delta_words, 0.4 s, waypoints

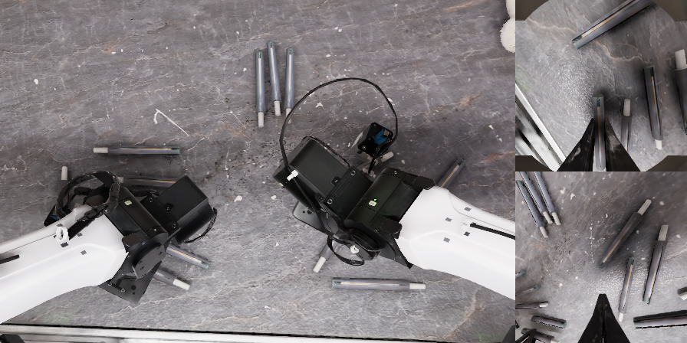R 97 769 223, -8 93 36, 88 23 -41, 0. L -174 810 153, -23 97 10, 42 0 91, 13. Camera 838, 0 94 33, 100 0 0

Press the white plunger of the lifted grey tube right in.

R left 7 away 4 tipaway 2 cw 1 tipleft 1 L right 29 up 55 away 61 tipaway 0 close 13
